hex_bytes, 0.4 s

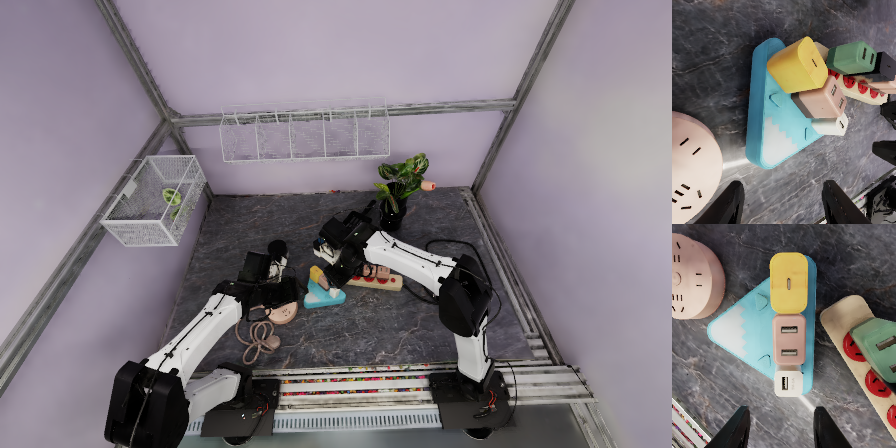R -24 756 385, -30 95 3, 68 19 71, 43. L -140 767 348, 53 78 32, 82 -57 4, 50. Camera 876, -3 78 62, 100 3 0

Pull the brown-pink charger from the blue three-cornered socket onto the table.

8008008008008008008737E78B989C6B273D712753
